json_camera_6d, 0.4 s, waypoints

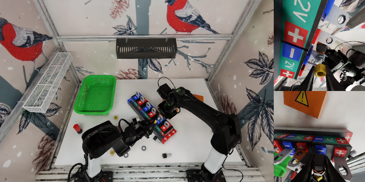R 164 149 844, -12 53 84, 59 71 -37, 26. L 102 185 822, 78 -48 40, -26 -83 -50, 24. Camera 887, 0 -64 -77
{"right": {"position": [0.164, 0.149, 0.844], "rotation": [0.795, -0.454, 0.402, 0.595, 0.713, -0.371], "gripper": 0.026}, "left": {"position": [0.102, 0.185, 0.822], "rotation": [-0.567, -0.285, 0.773, -0.259, -0.829, -0.496], "gripper": 0.024}}

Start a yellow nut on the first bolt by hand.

{"right": {"position": [0.162, 0.151, 0.842], "rotation": [0.792, -0.443, 0.420, 0.596, 0.709, -0.377], "gripper": 0.000}, "left": {"position": [0.106, 0.184, 0.821], "rotation": [-0.552, -0.292, 0.781, -0.252, -0.835, -0.490], "gripper": 0.000}}
